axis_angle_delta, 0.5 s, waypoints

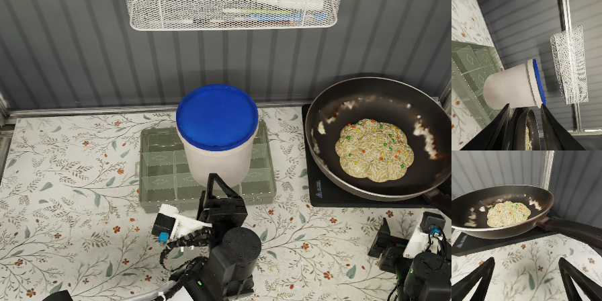R 367 -350 103, 92 -23 -30, -25 -97 -3, 94. L 399 33 208, 97 24 -7, 14 -29 95, 48. Camera -5 -8 921, 56 2 -83, 1 -100 -1

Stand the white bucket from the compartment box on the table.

left position: 0.9 -4.1 0.8; rotation: -0.81 -0.44 0.38 13.6; gripper: 4.7
